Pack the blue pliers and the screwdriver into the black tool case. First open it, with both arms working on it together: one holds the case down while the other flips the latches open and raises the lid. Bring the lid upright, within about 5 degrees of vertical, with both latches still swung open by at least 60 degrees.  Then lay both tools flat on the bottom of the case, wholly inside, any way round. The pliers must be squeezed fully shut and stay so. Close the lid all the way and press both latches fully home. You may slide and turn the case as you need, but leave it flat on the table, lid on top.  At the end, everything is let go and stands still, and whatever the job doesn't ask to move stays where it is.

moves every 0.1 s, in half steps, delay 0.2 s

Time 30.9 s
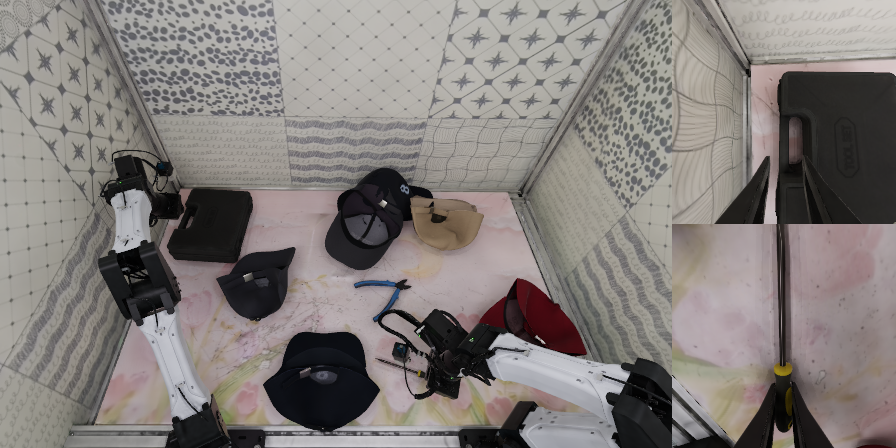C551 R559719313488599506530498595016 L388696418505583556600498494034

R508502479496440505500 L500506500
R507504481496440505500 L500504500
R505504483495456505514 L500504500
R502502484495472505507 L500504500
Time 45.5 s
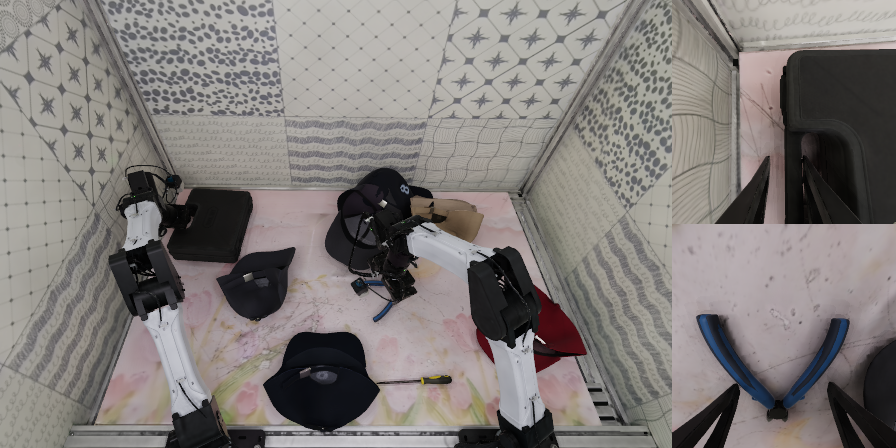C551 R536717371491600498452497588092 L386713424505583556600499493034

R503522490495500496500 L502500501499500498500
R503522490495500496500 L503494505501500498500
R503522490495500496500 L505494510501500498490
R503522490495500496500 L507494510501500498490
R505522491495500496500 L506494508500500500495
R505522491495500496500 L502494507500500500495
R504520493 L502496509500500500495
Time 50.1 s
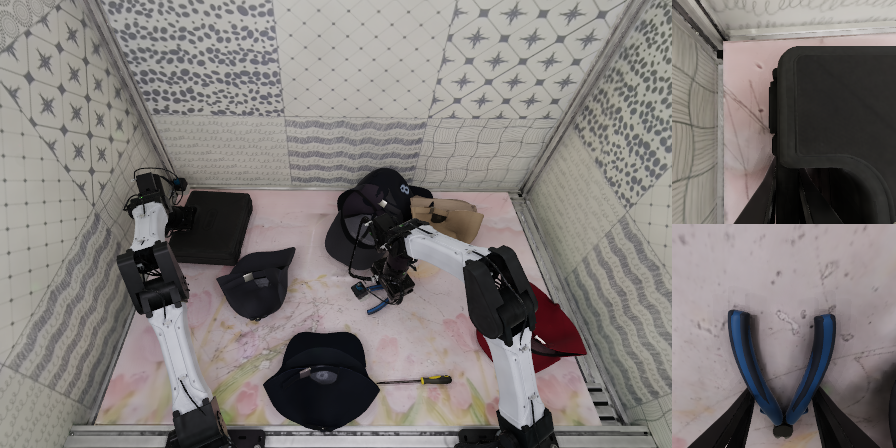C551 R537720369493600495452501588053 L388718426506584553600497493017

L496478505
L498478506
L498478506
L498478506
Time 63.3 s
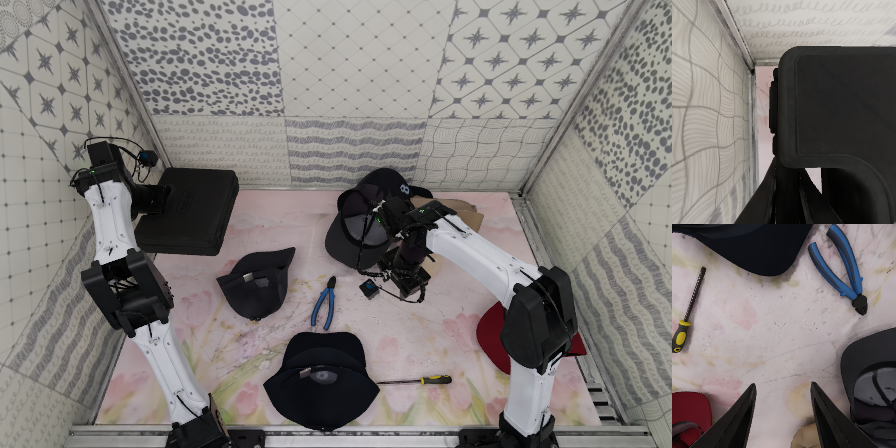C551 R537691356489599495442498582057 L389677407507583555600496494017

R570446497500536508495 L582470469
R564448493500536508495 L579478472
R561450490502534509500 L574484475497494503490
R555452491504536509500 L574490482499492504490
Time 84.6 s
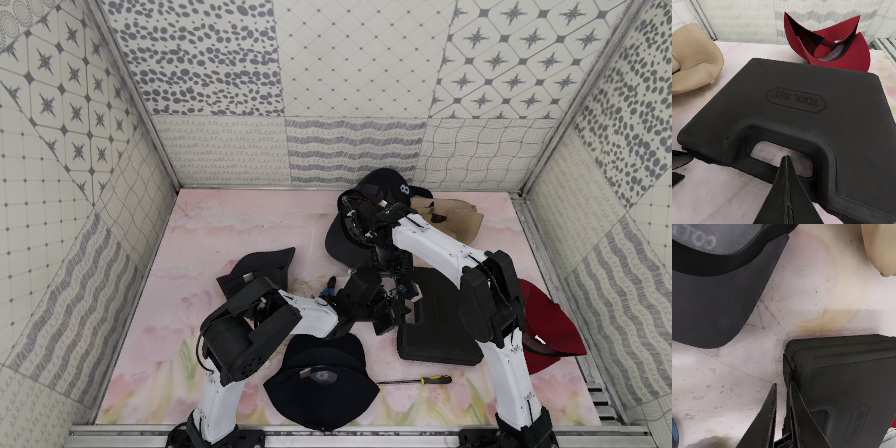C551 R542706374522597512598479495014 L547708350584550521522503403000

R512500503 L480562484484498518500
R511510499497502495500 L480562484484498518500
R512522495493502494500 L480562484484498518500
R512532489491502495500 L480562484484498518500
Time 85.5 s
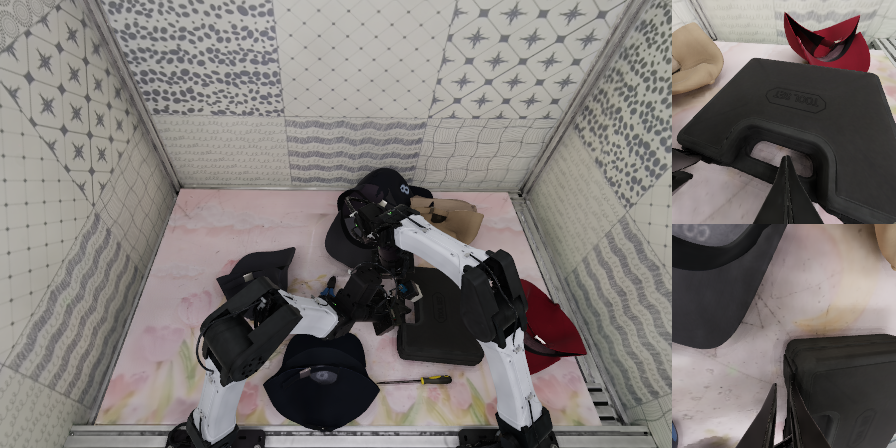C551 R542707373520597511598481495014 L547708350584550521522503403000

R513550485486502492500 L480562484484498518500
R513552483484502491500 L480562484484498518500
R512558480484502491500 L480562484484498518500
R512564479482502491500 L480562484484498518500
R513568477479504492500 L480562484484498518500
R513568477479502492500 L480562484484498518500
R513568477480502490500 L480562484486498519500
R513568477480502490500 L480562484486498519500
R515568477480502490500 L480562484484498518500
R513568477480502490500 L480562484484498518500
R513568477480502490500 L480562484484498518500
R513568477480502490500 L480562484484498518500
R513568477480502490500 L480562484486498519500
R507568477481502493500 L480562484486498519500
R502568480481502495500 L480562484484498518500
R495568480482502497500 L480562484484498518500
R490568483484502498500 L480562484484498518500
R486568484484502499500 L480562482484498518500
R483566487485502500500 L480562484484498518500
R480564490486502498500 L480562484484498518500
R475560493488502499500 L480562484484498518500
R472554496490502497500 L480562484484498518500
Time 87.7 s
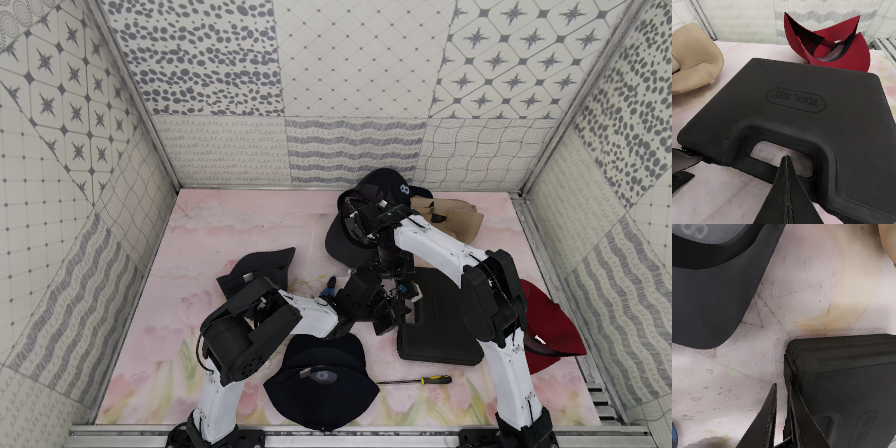C551 R542708373520598510598481495014 L547708350584550521522503403000

R473548499493502496500 L480562484486498519500
R476540504497504495500 L480562484486498519500
R481530507500504494500 L480562484484498518500
R474518511502504492500 L480562484484498518500
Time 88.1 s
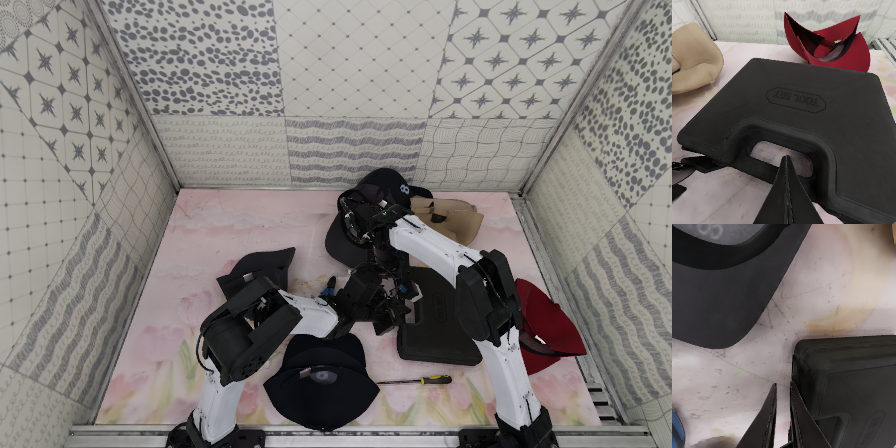C551 R539708374519598510598482495014 L547708350584550521522503403000

R465506515504504493500 L480562484484498518500
R472478511503502490500 L480562484486498519500
R489460501499504489500 L480562484484498518500
R519472493496504486512 L480562484484498518500
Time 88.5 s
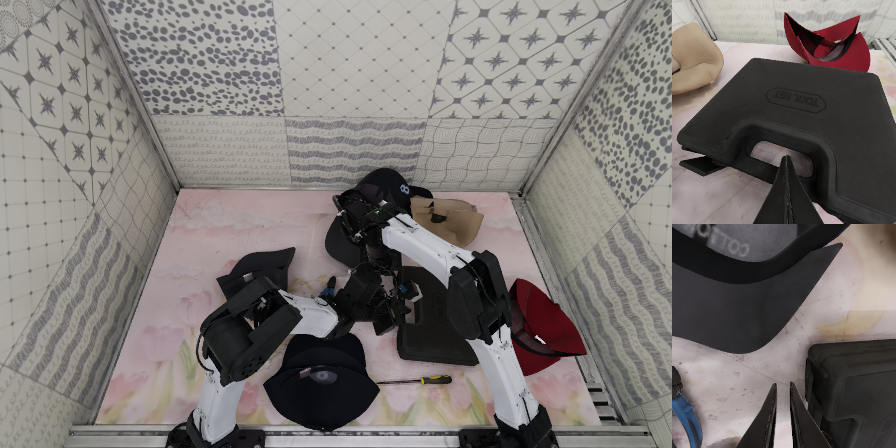C551 R534708376518598512598483494014 L547708350584550521522503403000

R535492487494504486512 L480562484484498518500
R542512485492504485507 L480562484484498518500
R536504490495502488500 L480562484484498518500
R532488499500502492500 L480562484484498518500
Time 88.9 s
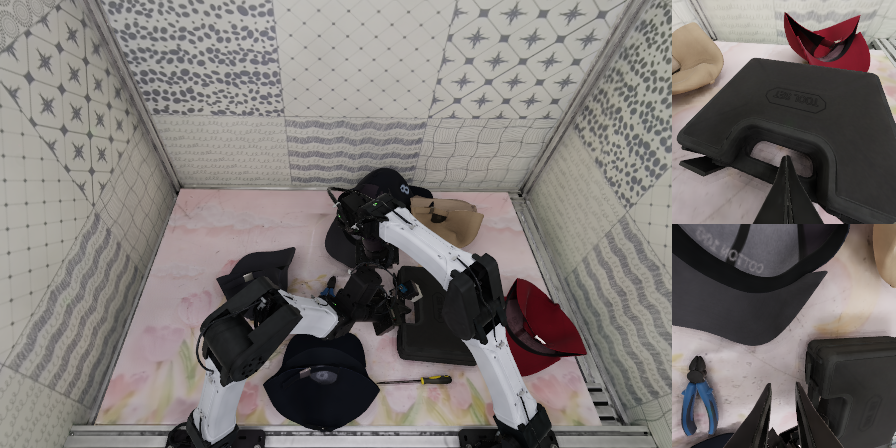C551 R532701377517597515598484494025 L547708350584550521522503403000

R529480502502502494500 L480562484486498519500
R529482500502500494500 L480562484484498518500
R528488498500500494500 L480562484484498518500
R521496498500500492500 L480562484484498518500
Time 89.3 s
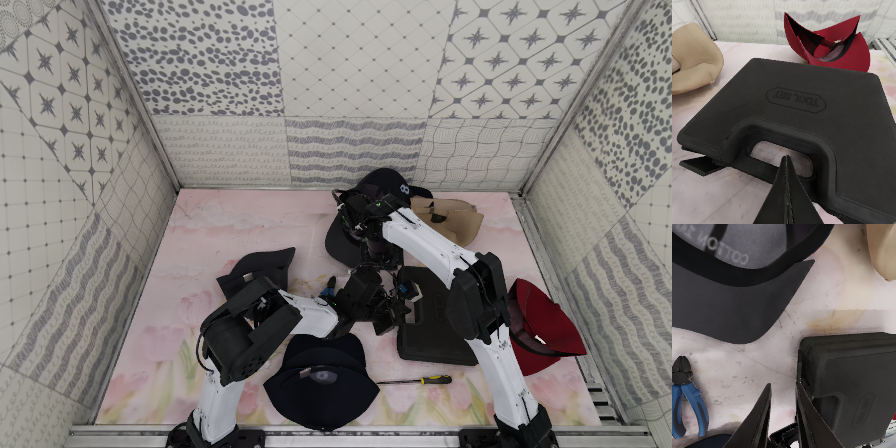C551 R535701375519597512598481494026 L547708350584550521522503403000

R514498502502500494500 L480562484484498518500
R512498501502500494500 L480562484486498519500
R510498501502500494500 L480562484486498519500
R509496505 L480562484484498518500
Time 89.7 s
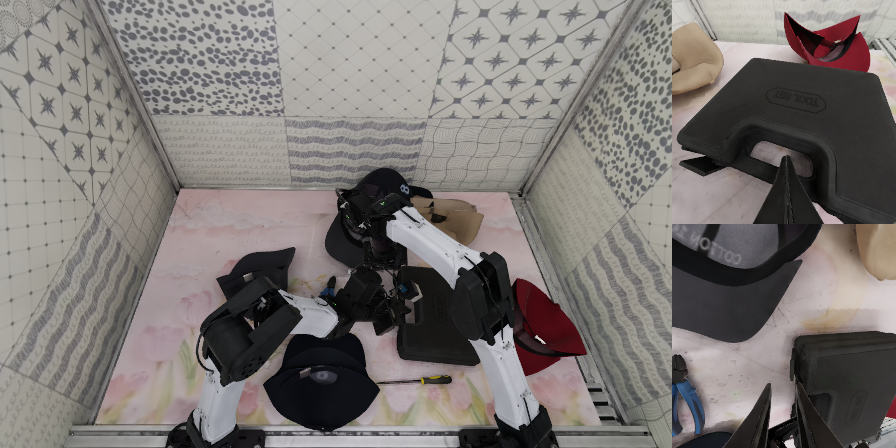C551 R537700375520597512598481494026 L547708350584550521522503403000

R509496505 L480562484484498518500
R509496505 L480562484484498518500
R509496505 L480562484484498518500
R509496505 L480562484484498518500
R509496505 L480562484486498519500
R507496504 L480562484486498519500
R506496502 L480562482484498518500
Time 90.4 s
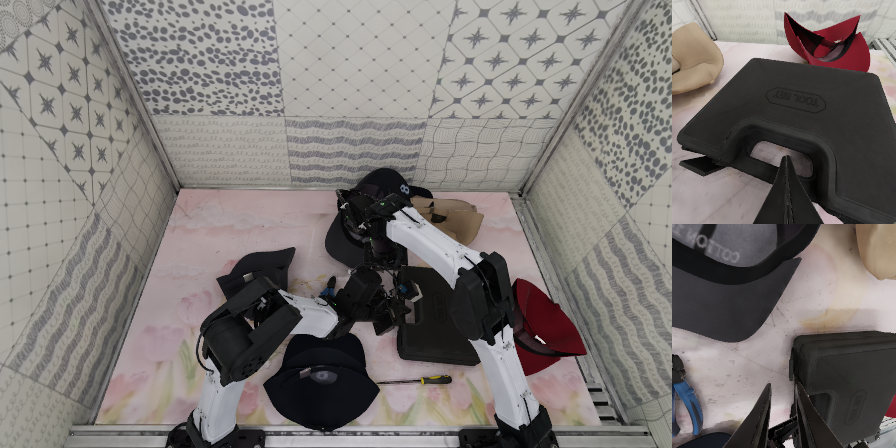C551 R537701375520597511598480494026 L547708350584550521522503403000

R506496502 L480562484484498518500
R504498501 L480562484484498518500
R504498501 L480562484484498518500
R504498501 L480562484484498518500
R504496501 L480562484484498518500
R504498501 L480562484484498518500
R504498501 L480562484484498518500
R504498501 L480562484486498519500
R504498501 L480562484486498519500
L480562484484498518500
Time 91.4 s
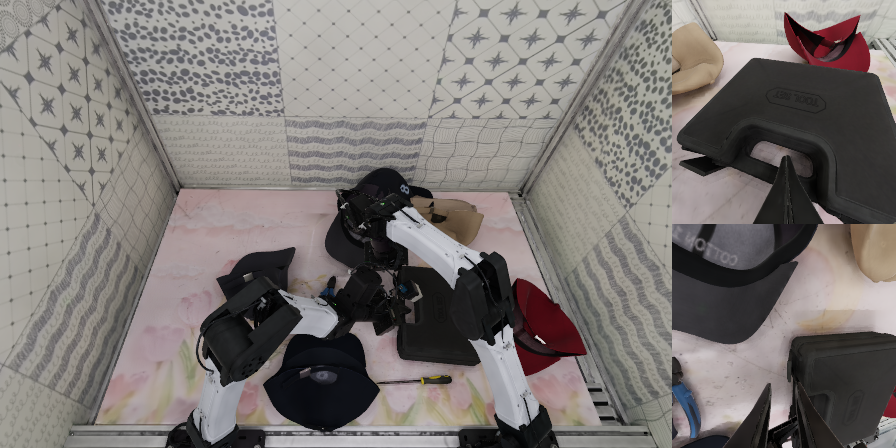C551 R538700375522597512598479493026 L547708350584550521522503403000

L480562484484498518500
L480562484484498518500
L480562484484498518500
L480562484486498519500
L480562484486498519500
L480562484484498518500
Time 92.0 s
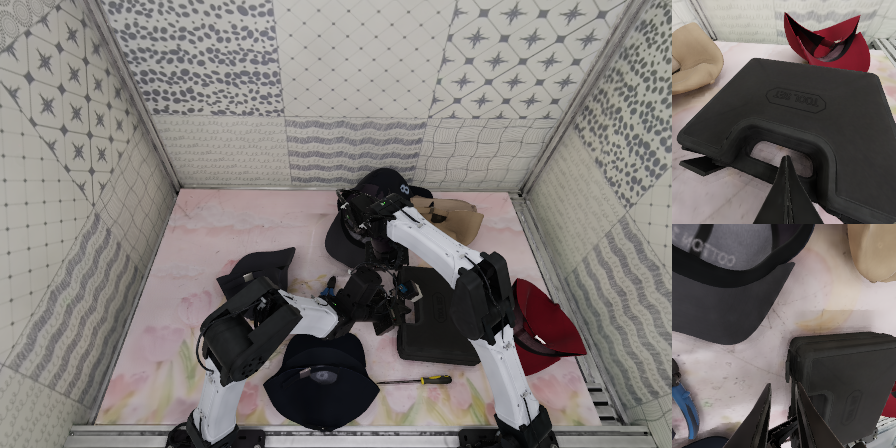C551 R538700375522597512597478493026 L547708350584550521522503403000

R501516498 L480562484484498518500
R503534497 L480562484484498518500
R503544497 L480562484484498518500
R499544502 L480562484484498518500
R495538509 L480562484486498519500
R493534510 L480562484486498519500
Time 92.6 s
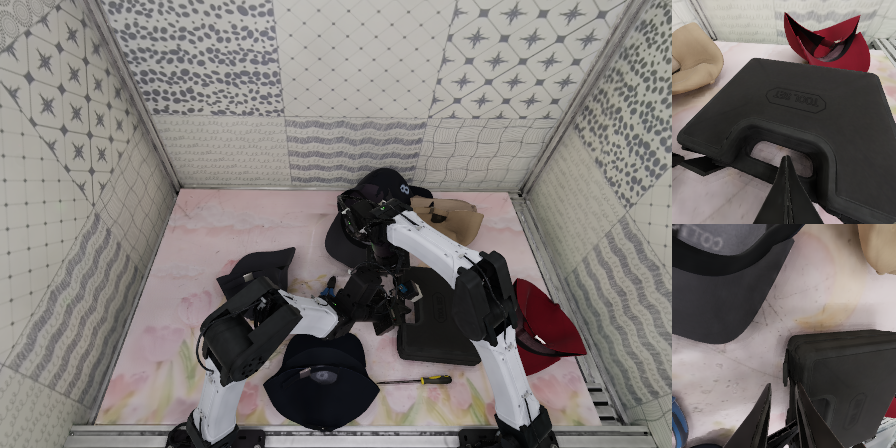C551 R540704373524597510597477494026 L547708350584550521522503403000

R493534509 L480562484484498518500
R494536507 L480562484484498518500
R490536505 L480562484484498518500
R486536504 L480562484484498518500
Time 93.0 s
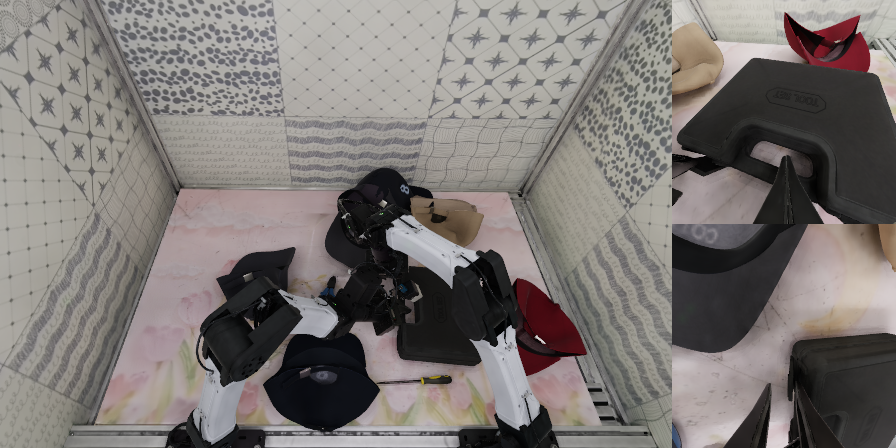C551 R540708374523597511597478494026 L547708350584550521522503403000

R482536505 L480562484484498518500
R479542502 L480562484486498519500
R479550502 L480562484484498518500
R475558501 L480562484484498518500
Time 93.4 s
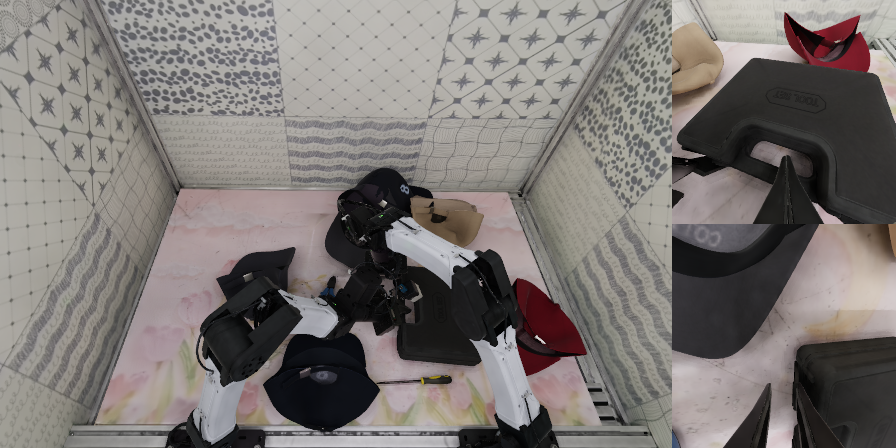C551 R539710375522597513598479493026 L547708350584550521522503403000

R472562502 L480562484484498518500
R473556501 L480562484486498519500
R471554500 L480562484486498519500
R471552500 L480562484484498518500
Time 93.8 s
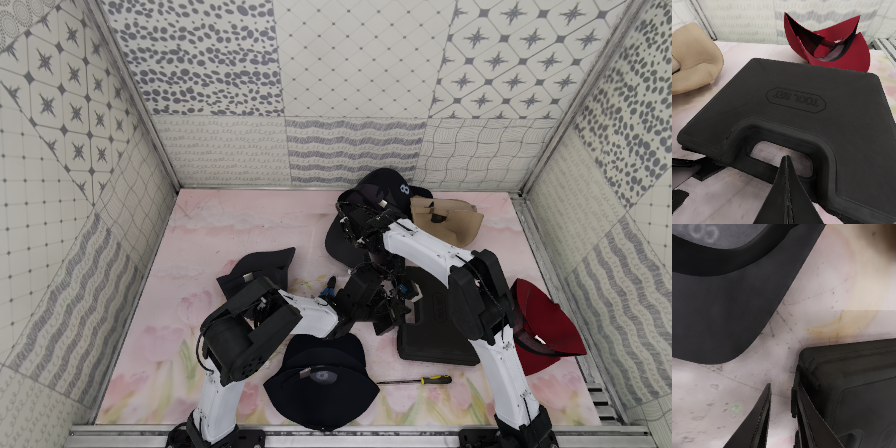C551 R539712375524596513597477493026 L547708350584550521522503403000

R468556501 L480562484484498518500
R466560501 L480562484484498518500
R469558499 L480562484484498518500
R473554499497502503500 L480562484484498518500
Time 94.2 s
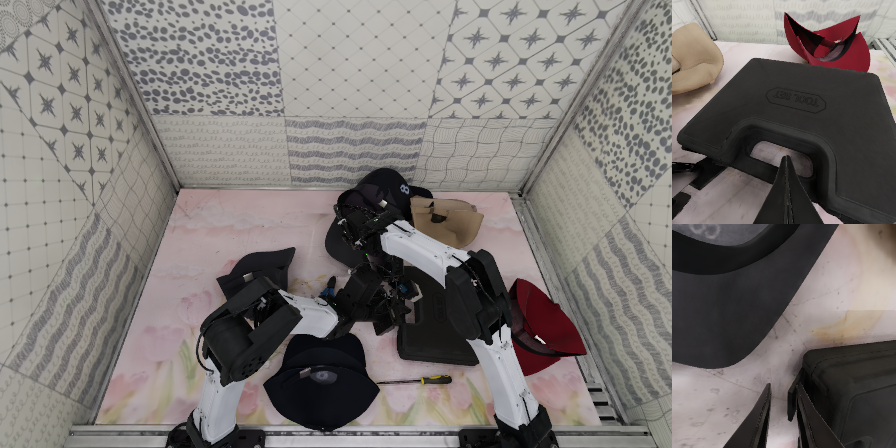C551 R538713375524596514597477493026 L547708350584550521522503403000

R476548497496502505500 L480562484484498518500
R478546498496502505500 L480564484486498519500
R478546498495502505500 L480562484486498519500
R478546496495502503500 L480562484484498518500
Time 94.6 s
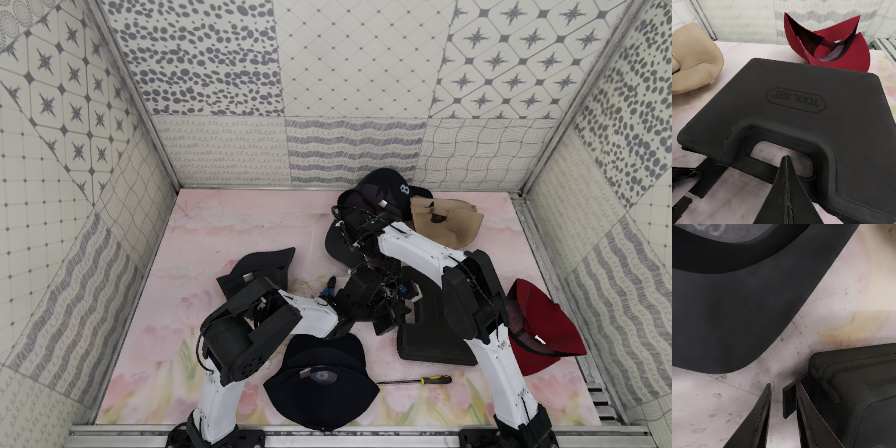C551 R537715376524596514597477493026 L547708350584550521522503403000

R478544498495502505500 L480562484484498518500
R478544496495502505500 L480562484484498518500
R478544496496502505500 L480562484486498519500
R478544496496502505500 L480562484486498519500
R478544496496502505500 L480562484484498518500
R480544496495502503500 L480562484484498518500
R481544495495502503500 L480562484484498518500
R481540493495502503500 L480562484486498519500
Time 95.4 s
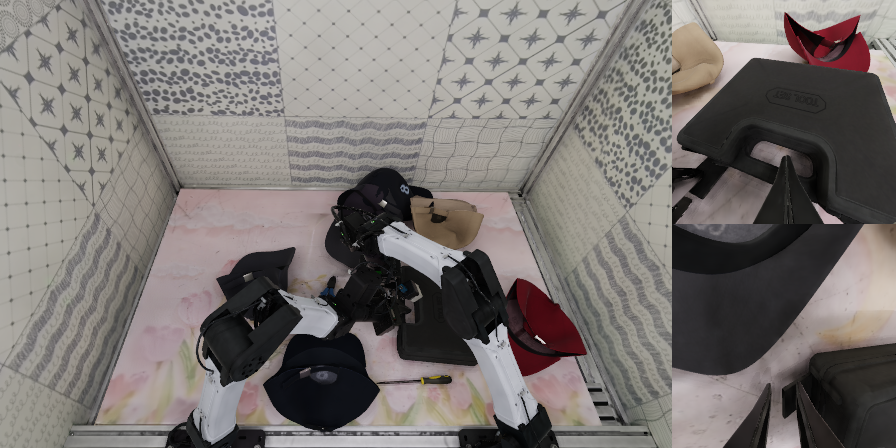C551 R537715376524596514597477493026 L547708350584550521522503403000

R483534495 L480562484484498518500
R485528494 L480562484484498518500
R485528494 L480562484484498518500
R485528494 L480562484486498519500
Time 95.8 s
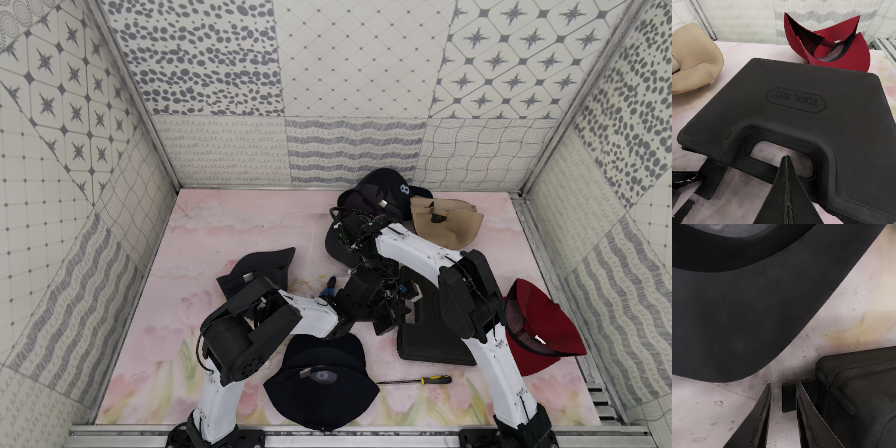C551 R536717376524596514597477493026 L547708350584550521522503403000

R485528494 L480562484484498518500
R485528494 L480562484484498518500
R487528494 L480562484484498518500
R490526493 L480562484486498519500
R490526493495500503500 L480562484486498519500
R490526493495500503500 L480562484484498518500
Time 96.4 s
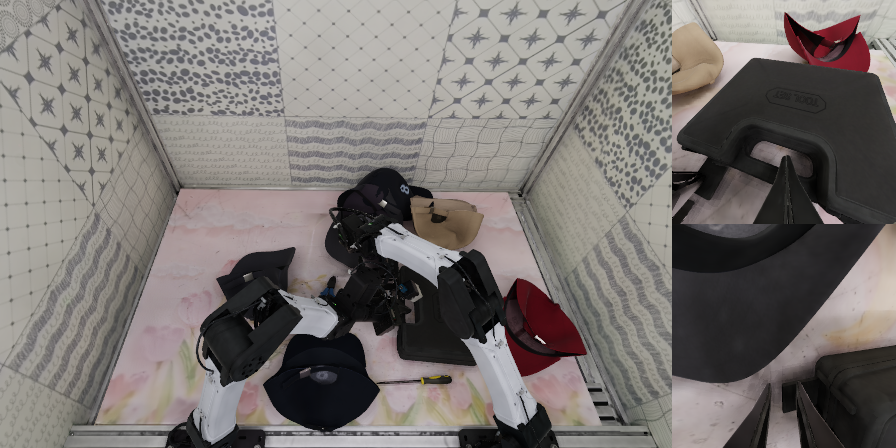C551 R536717376524596514597477492026 L547708350584550521522503403000

R490496493498500506500 L480562484484498518500
R491466493501498511500 L480562484484498518500
R491438493504498514500 L480562484484498518500
R491436495504498514500 L480562484484498518500
R497412497509498513500 L480562484484498518500
R503394497511496513500 L480562484484498518500
R505380495511496513500 L480562484484498518500
R507394496509496511500 L480562484486498519500
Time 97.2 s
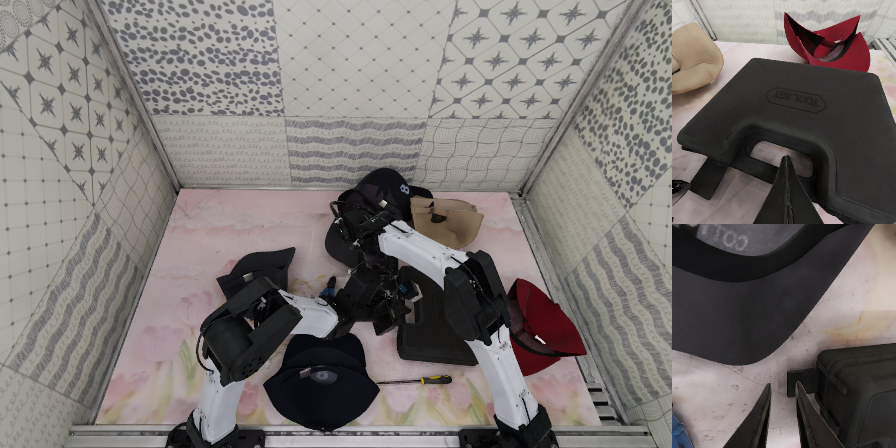C551 R533712376518597516598483492026 L547708350584550521522503403000

R531404494509498511500 L480564484484498518500
R557416489508498509500 L480562484484498518500
R571422485506496508500 L480562484484498518500
R586438491508498509494 L480562484484498518500
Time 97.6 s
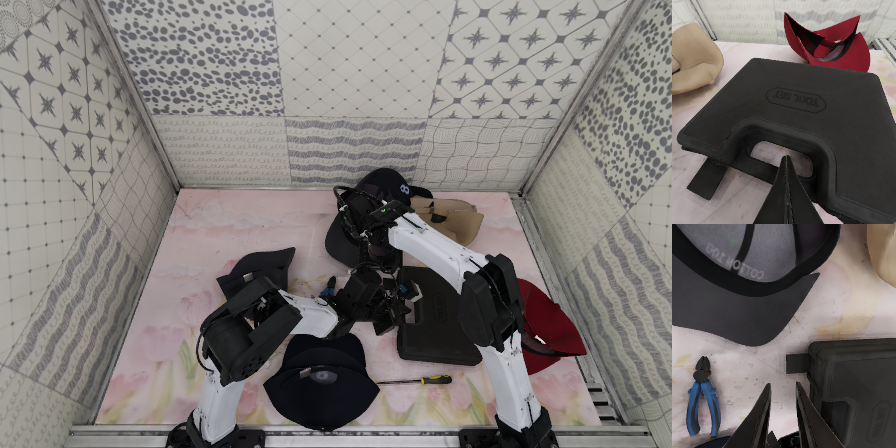C551 R533699376511597521599490492026 L547708350584550521522503403000

R590458492508496509494 L480562484486498519500
R593478489506494508500 L480562484484498518500
R564482493504494507500 L480562484484498518500
R559480496508494509500 L480562484484498518500
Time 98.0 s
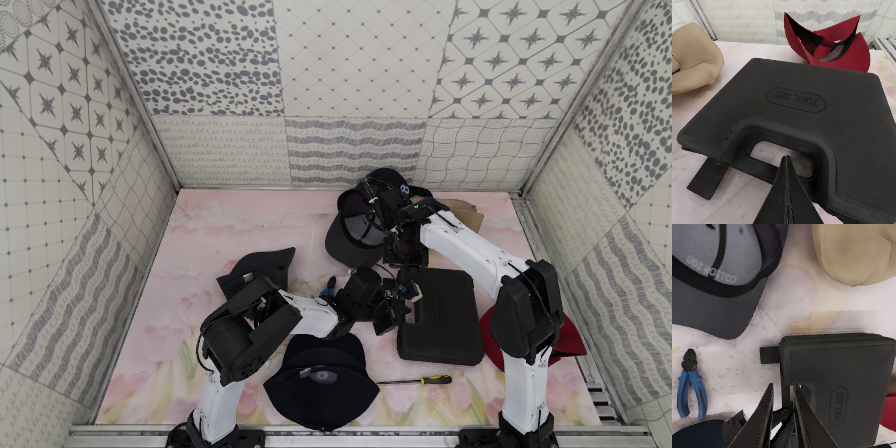C551 R547693373509597522599493491021 L547708350584550521522503403000

R564480495510492509500 L480562484484498518500
R582482484508492509500 L480562484484498518500
R565476491508494509500 L480562484486498519500
R550476477510494507493 L469536485486498519500
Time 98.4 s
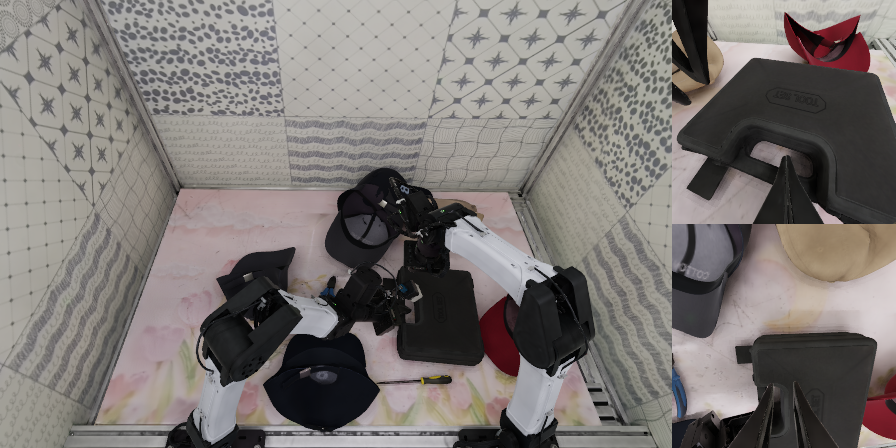C551 R558694371506597521599496491021 L547708350584550521522503403000

R537482457511492505493 L456508487484498518500
R538488432511492505500 L443482488484500518500
R532482453511496505500 L449482488487500517500
R514480452513496506500 L459476505484498512500
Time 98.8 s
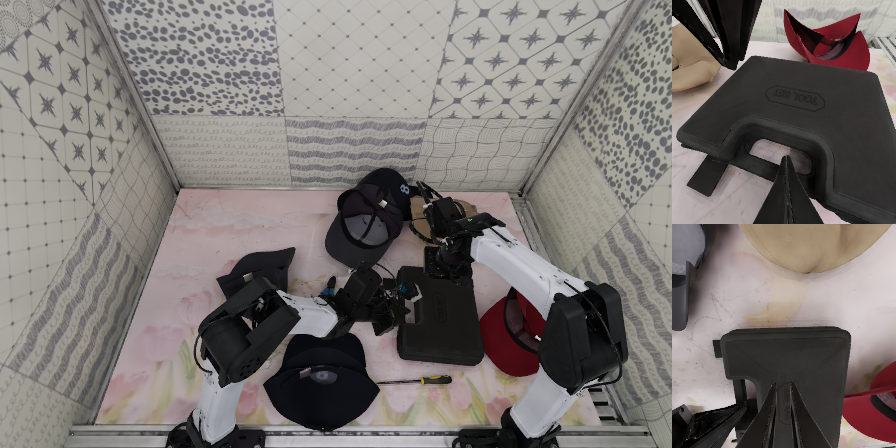C551 R567694365504597523600498491015 L546708349582553520523501403000

R499486444512498503500 L476464520484496506500
R496494420510498501500 L486442534484494499500
R495488438510500501500 L500428535491496493500
R498486441513502499500 L507436535488494492500
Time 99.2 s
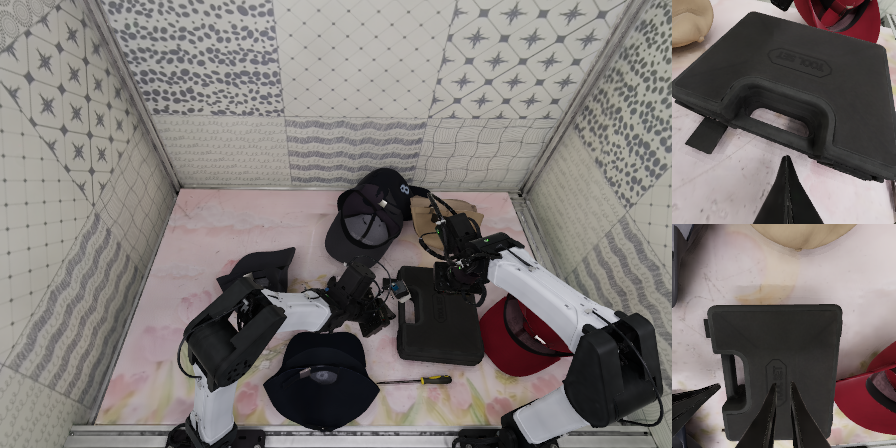C551 R570693355502597526600500493014 L538711348574565515526492404000

R499490437511506499500 L507450533481494493500
R498496418509504496500 L509456540477490493500
R503494438509506496500 L509468536481492493500
R490498447507508491500 L508482531478492496500
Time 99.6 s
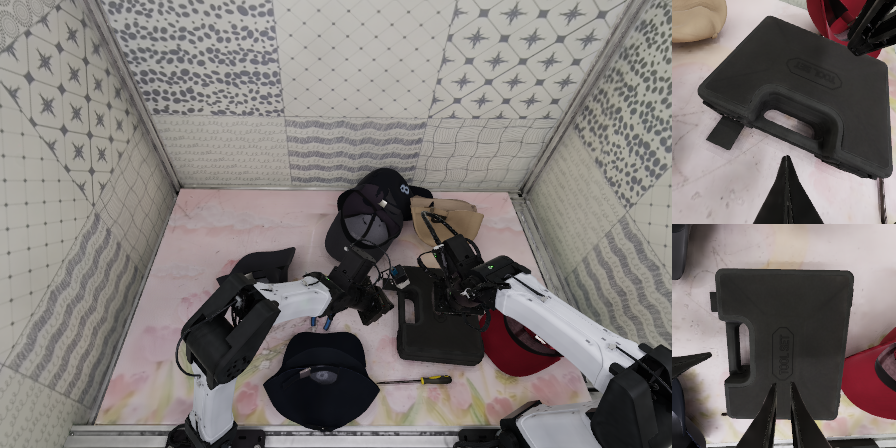C551 R567693346500596528600501495014 L537707352573568513530486406000

R474504451504510487500 L506484531473492499500
R458510442502508484500 L509478542471488498500
R453514462500510479500 L507474548471486498500
R450512486498514477500 L504478543470486498500
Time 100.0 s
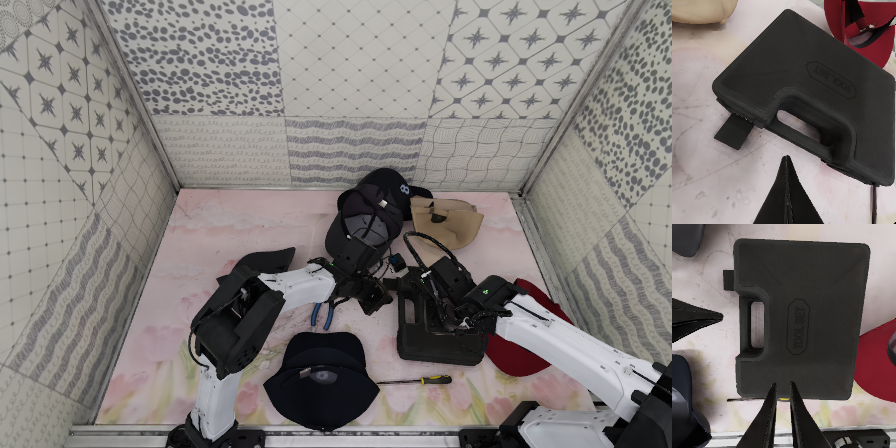C551 R560693335500595531600500498014 L537707357570571508536474410000

R440506508500516477500 L504482538469488499500
R461496512504514485500 L503482526476492497500
R462494510505510483500 L503480526476492497500
R460496509502510480500 L502480528474490497500
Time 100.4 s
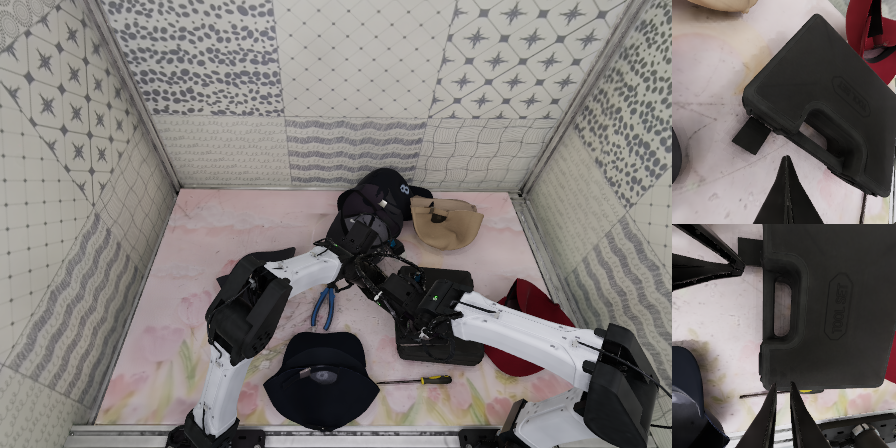C551 R548697331509596527600491498014 L537707363567574503543464417000

R440500512498506477500 L506480539472488496500
R462500508500506479500 L504480530478490496500
R498494501502506484500 L504496522480492496500
R523486498504504487500 L508510517483494495500
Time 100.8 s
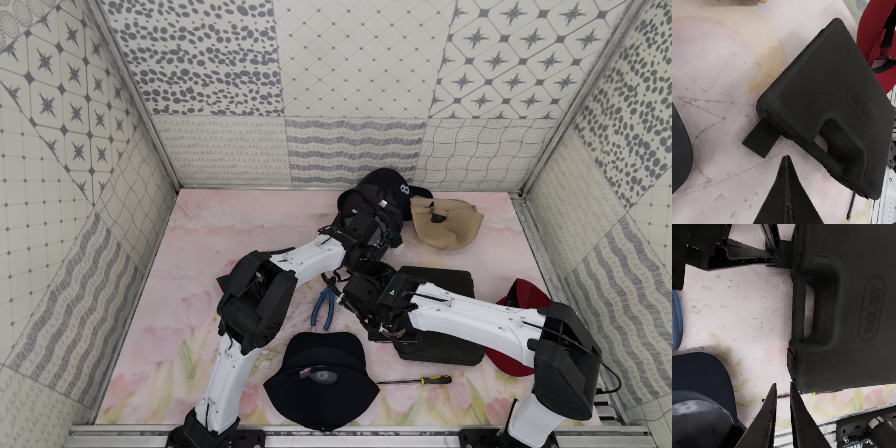C551 R536698333515595526599485496014 L537707367565576497549456425000

R527482501503504488500 L514522516490496493500
R522484504505502491500 L515526515494498492500
R520484504504500493500 L516520515501498490500
R517486505504500493500 L520512518503498488500
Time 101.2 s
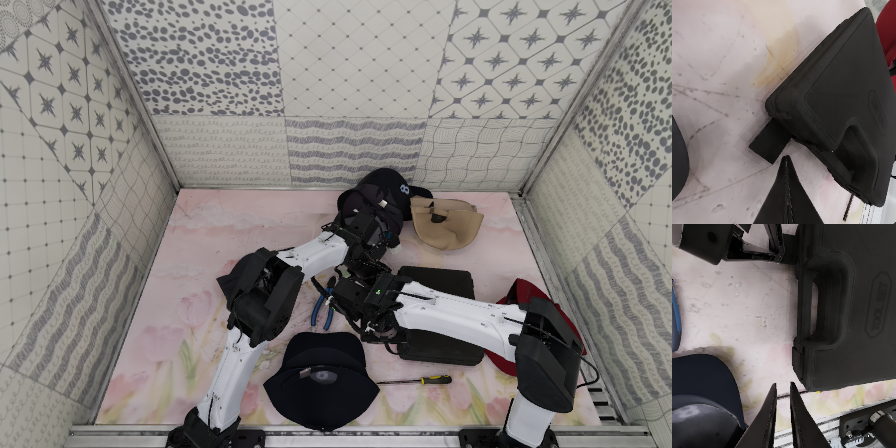C551 R534700332520595524598481494014 L536712369563577492553450432000

R517486505504500493500 L520508516505500489500
R517486505504500493500 L516508517505500491500
R519486505504500493500 L512516516506500493500
R517486505504500493500 L510520515505498495500
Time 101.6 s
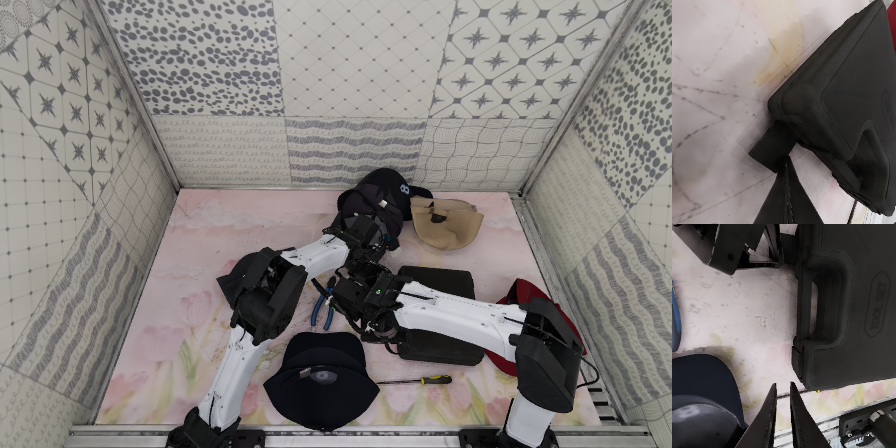C551 R534699332520595524598481494014 L537716369564576491553448433000

R515486504504500495500 L510526515505498495500
R513486504 L508532515
R513486504 L506538514
R513486506 L502538513
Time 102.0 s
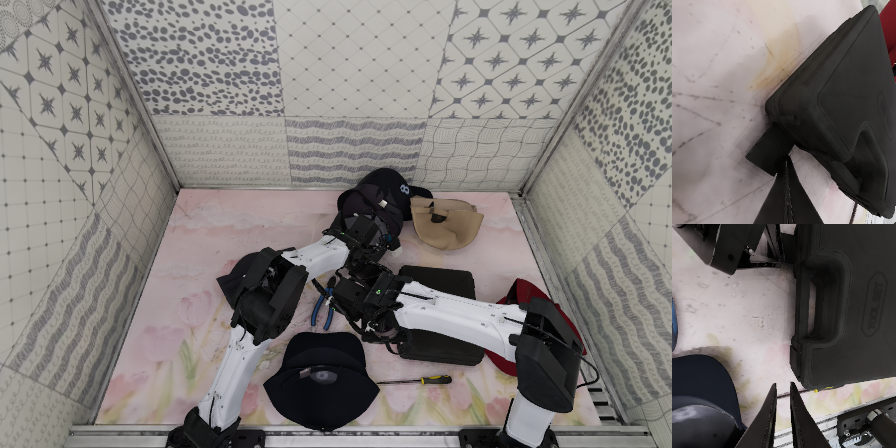C551 R534699332521595524598480494014 L539716369567574491550446432000

R513486506 L500538515
R511486505 L496538513503496505500
R511486505 L494538513502496507500
R511486505 L494536513502496507500
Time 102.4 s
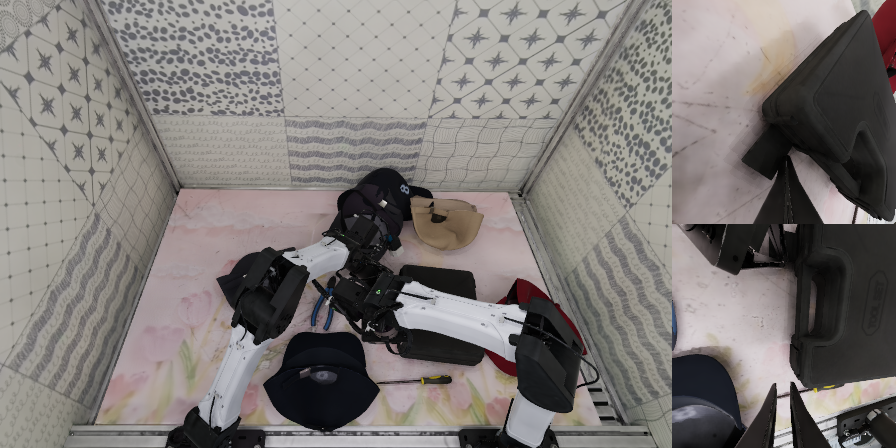C551 R534699332521595524598480494014 L540716369569572491548445432000

R511486505 L494536513502496507500
R511488505 L492536512502496507500
R511488505 L492536512502496507500
R507490504 L494536513502496507500
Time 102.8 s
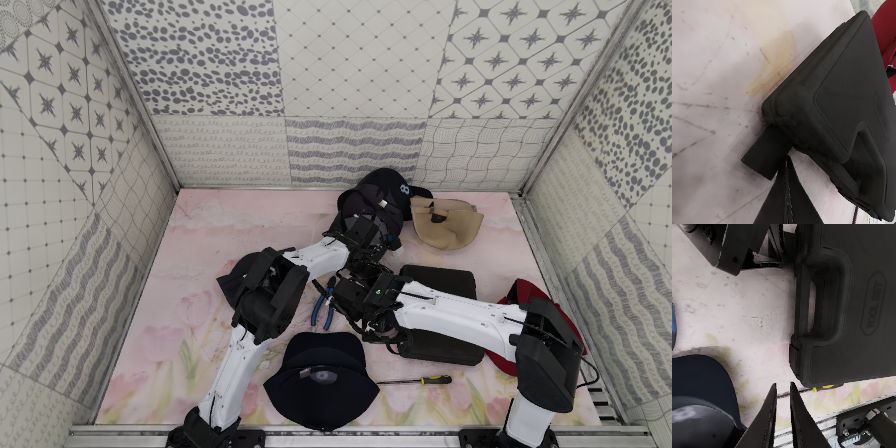C551 R535699332522595524598479494014 L540716369569572490548445432000

R506490502 L494536513502496507500
R504490501 L494538513502496507500
R505492504 L494536513502494507500
R505492504 L494536513502494507500
R503492503 L492536512502496507500
R504492501 L492536514502496507500
R503492503 L492536512502496507500
R503492503 L494536513502496509500
R503492503 L494536513502496509500
R503492503 L494536513502496509500
R503492503 L492536512502494509500
R504492501 L492536514502494509500
R502492501 L492536514504494509500
R502492501 L492536514504496509500
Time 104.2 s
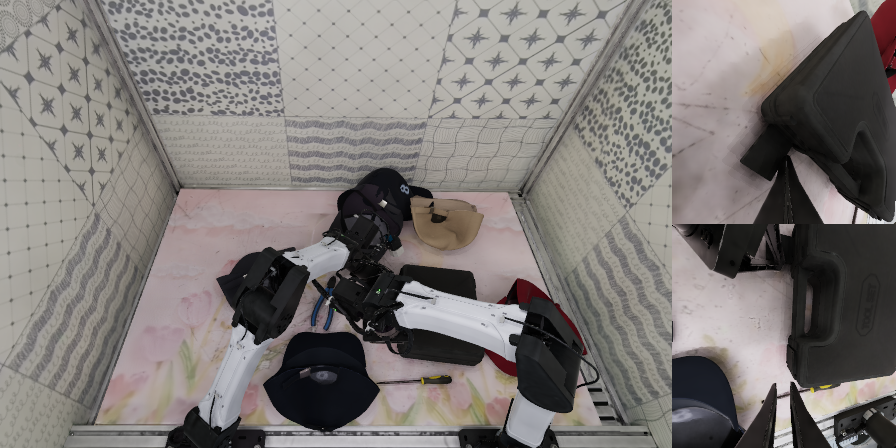C551 R535699332523594525597478494014 L540716369569571490548444432000

R502494501 L492536514504496509500
R500496500 L492536514504494509500
R500496500 L492536514502494509500
R503512505502502501500 L492536514502494509500
R504524509502506501500 L491536516504494509500
R504526509 L492536514504494509500
R506534508 L492536514504494509500
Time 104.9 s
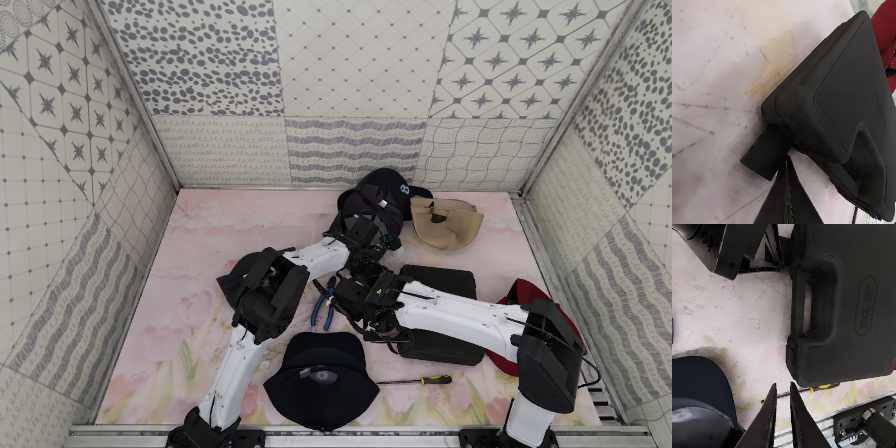C551 R536698333523594526597478493014 L540716369569571490548444432000

R509540505 L491536516504494509500
R508538502 L491536516504494509500
R508534500 L491536516504494509500
R508530500 L491536516504494509500
